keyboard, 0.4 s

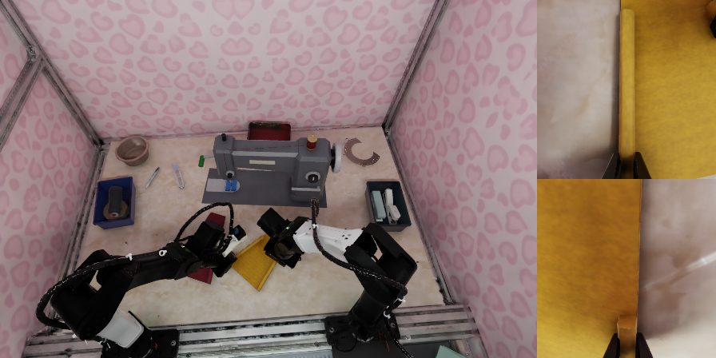R 28 980 361, -17 98 10, 84 20 -51, 12. L -114 980 358, 47 84 28, 62 -9 -78, 11. Camera 998, 0 83 56, 100 0 0

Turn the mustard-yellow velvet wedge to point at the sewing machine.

R> a18 w15 q16 x4 L> a8 s23 q16 x5
